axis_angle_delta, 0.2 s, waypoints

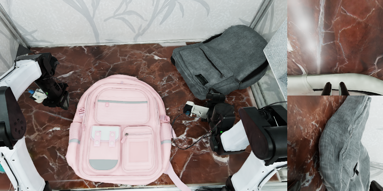R 376 -305 50, 92 -9 -37, 37 -3 93, 90. L 365 299 53, -16 -13 -98, 98 -17 -14, 10. Camera -7 -26 789, 48 0 -87, -4 -100 -2

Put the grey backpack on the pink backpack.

right position: 0.0 0.0 0.0; gripper: 9.1
left position: -1.2 0.2 0.9; rotation: -0.14 -0.34 -0.93 14.5; gripper: 1.5
